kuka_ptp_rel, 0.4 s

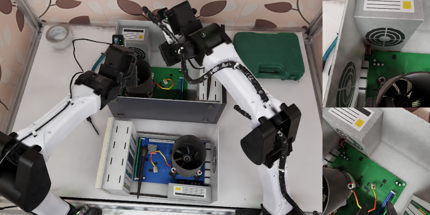R joints 32 128 131 -58 1 2, 479 -9 203, 49 30 -81, 50 -87 -2, 19. L joints -28 100 77 -28 -18 -20, 440 138 157, 68 -1 -73, -2 -100 0, 12. Camera -3 1 857, 41 2 -91, 0 -100 -2

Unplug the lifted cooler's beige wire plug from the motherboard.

R: PTP_REL {A1 -0.02, A2 -0.29, A3 -0.21, A4 0.04, A5 -0.07, A6 -0.04}
R: GRIP(18.1)
L: PTP_REL {A1 0.10, A2 -0.23, A3 0.30, A4 -0.49, A5 -0.38, A6 -0.20}
L: GRIP(0.0)
